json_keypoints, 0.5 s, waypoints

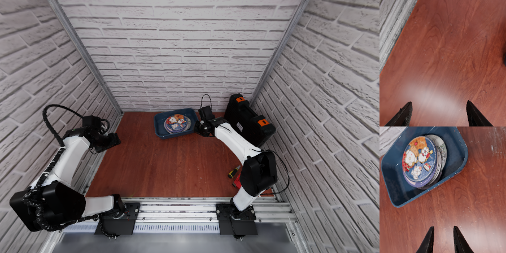R 410 -106 192, 47 31 -82, -16 -89 -43, 26. L 305 384 187, 37 8 -93, 46 -88 11, 69. Camera -51 -56 804, 63 -1 -78, 1 -100 1
{"right": {"points": [353.0, -143.5, 291.0, 413.4, -85.8, 201.8, 406.1, -126.6, 182.3]}, "left": {"points": [260.2, 374.5, 298.3, 325.3, 344.5, 192.2, 284.1, 423.0, 182.2]}}

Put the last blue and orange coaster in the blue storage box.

{"right": {"points": [238.0, -212.2, 292.0, 293.9, -165.6, 193.8, 306.7, -209.9, 190.9]}, "left": {"points": [230.3, 362.5, 281.7, 305.6, 334.3, 181.9, 281.1, 421.1, 179.7]}}
